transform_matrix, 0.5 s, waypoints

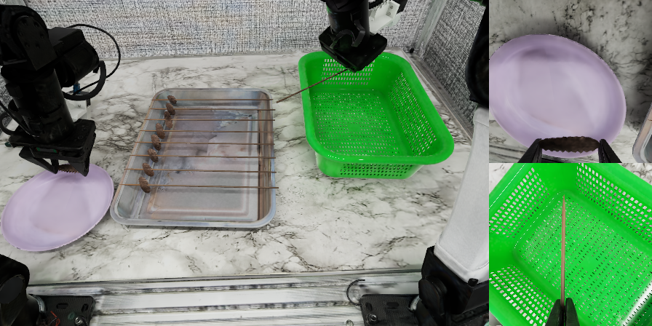R 428 -250 167, 41 -36 -84, -80 -58 -14, 1. L 222 278 103, -1 18 -98, 1 -98 -18, 45. Camera -124 -39 500, 66 2 -75, 0 -100 -2
right matrix: 0.442 -0.800 0.406 0.428 -0.730 -0.583 -0.356 -0.250 0.522 -0.139 -0.842 0.167; gripper: 0.001
left matrix: 1.000 0.008 -0.008 0.222 0.009 -0.983 0.182 0.278 -0.006 -0.182 -0.983 0.103; gripper: 0.045

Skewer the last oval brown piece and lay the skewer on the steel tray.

right matrix: 0.815 -0.232 0.531 0.382 -0.239 -0.969 -0.058 -0.148 0.528 -0.079 -0.845 0.179; gripper: 0.000
left matrix: 0.807 -0.547 0.224 0.260 -0.591 -0.740 0.320 0.272 -0.009 -0.391 -0.920 0.121; gripper: 0.044
